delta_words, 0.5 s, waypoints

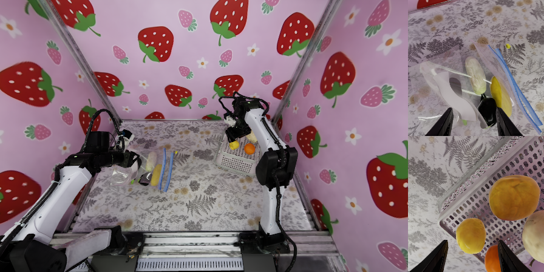R 161 617 493, -7 98 17, 87 -3 49, 64. L -335 595 375, 21 78 60, 94 1 -34, 50. Camera 796, 0 77 64, 100 0 0

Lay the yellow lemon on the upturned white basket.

R right 13 up 84 near 73 tipaway 5 ccw 1 tipleft 1 L right 0 tipaway 0 close 1
